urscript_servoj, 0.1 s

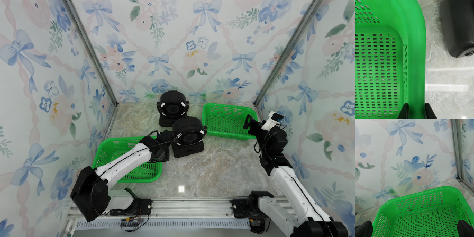R joints -1 51 34 12 5 20, 350 -327 294, 99 -10 -11, -13 -94 -33, 93. L joints -39 76 55 -56 -11 -39, 225 165 122, 29 0 -96, 2 -100 1, 18. Camera -114 76 882, 63 0 -78, 0 -100 0
servoj([-0.0200, 0.8971, 0.5880, 0.2122, 0.0854, 0.3409]) # right
rq_move(0) # right
servoj([-0.6789, 1.3250, 0.9605, -0.9699, -0.1879, -0.6789]) # left
rq_move(207) # left

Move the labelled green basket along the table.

servoj([-0.6830, 1.3059, 0.9763, -0.9855, -0.2095, -0.6776]) # left
rq_move(254) # left
